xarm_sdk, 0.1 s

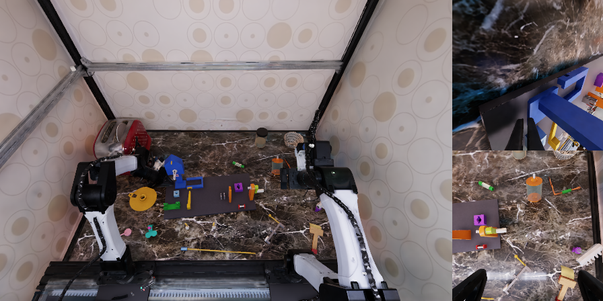R 250 -309 268, 52 0 -85, 0 -100 0, 95. L 371 206 33, 7 -64 -77, 9 -76 64, 6. Camera -127 -56 885, 64 -1 -77, -1 -100 0
right.set_servo_cartesian([250.4, -308.6, 267.5, -179.8, -31.2, -0.3])
right.set_gripper_position(845)
left.set_servo_cartesian([371.3, 205.8, 33.5, 140.3, 0.1, 6.4])
left.set_gripper_position(51)

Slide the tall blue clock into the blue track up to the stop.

right.set_servo_cartesian([250.3, -308.6, 267.2, -179.8, -31.2, -0.3])
left.set_servo_cartesian([370.4, 204.2, 31.3, 140.5, 0.0, 6.2])
left.set_gripper_position(50)
